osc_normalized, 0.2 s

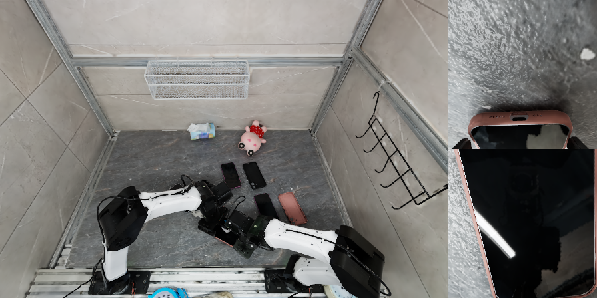R 117 -136 24, 10 13 -99, 79 -61 0, 0. L 188 -33 30, -12 -19 -97, 86 -50 -1, 72. Camera -117 -57 888, 64 -1 -77, -1 -100 0

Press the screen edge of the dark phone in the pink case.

[0.000, 0.000, 0.000, 0.000, 0.000, 0.000, 1.00, 0.012, 0.009, -0.003, 0.000, 0.000, 0.000, -0.56]
